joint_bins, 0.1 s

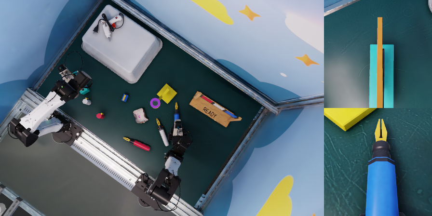R joints 4 104 31 32 -27 -21, 371 -205 18, 64 49 -59, 59 -80 -2, 26. L joints -6 74 62 -71 -28 -71, 233 358 168, 16 47 -87, 92 -40 -4, 4. Camera 313 -144 1471, 6 4 -100, 58 -81 0

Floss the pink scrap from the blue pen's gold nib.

128 128 128 129 128 128 0 128 128 125 131 128 128 0
